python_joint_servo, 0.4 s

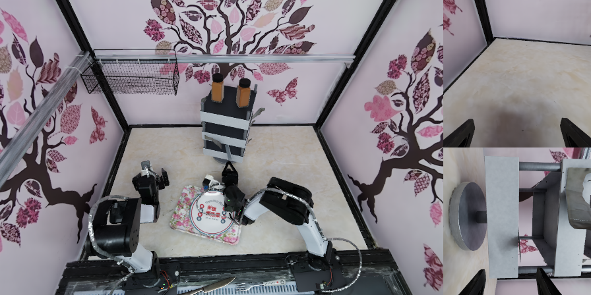R joints 55 126 51 75 58 -90, 377 -11 109, 100 -5 0, 0 1 100, 53. L joints -2 93 21 51 -11 -3, 391 339 84, 92 20 -34, 19 -98 -4, 93. Camera -112 80 870, 62 -7 -78, -9 -100 2
right.servo_j([0.963, 2.201, 0.883, 1.311, 1.014, -1.579])
right.gripper.move(0.053)
left.servo_j([-0.027, 1.625, 0.374, 0.887, -0.196, -0.051])
left.gripper.move(0.093)

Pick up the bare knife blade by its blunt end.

right.servo_j([0.974, 2.217, 0.906, 1.318, 1.028, -1.601])
right.gripper.move(0.052)
